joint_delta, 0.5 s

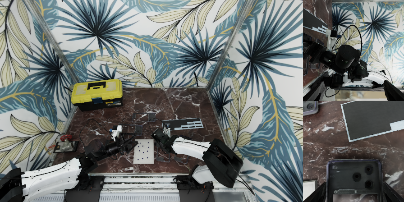R joints 47 81 34 -21 25 51, 236 -150 30, 52 -3 -85, -14 -99 -6, 83. L joints -55 51 14 37 11 -90, 161 20 225, 40 -92 0, 1 0 100, 93. Camera -110 -61 878, 62 -1 -78, -1 -100 0

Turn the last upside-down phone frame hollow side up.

R494542515486516494489 L500500500500500500501
